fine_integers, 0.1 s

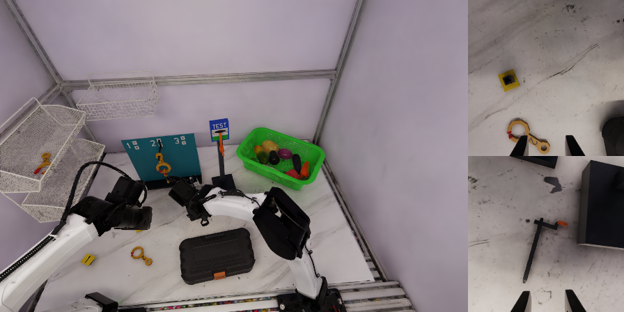R 332 22 83, 54 1 -84, 26 -95 16, 27. L 255 212 152, 42 -3 -91, -8 -100 0, 27. Camera -126 -65 822, 69 -5 -72, -8 -100 -1
33179,2239,8272,29032,4639,8627,2735,25549,21228,15217,30491,-1218,6663,2702

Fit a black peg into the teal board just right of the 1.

35176,3356,6363,29920,2352,8361,2800,25592,21238,15298,30364,-1271,6779,2770
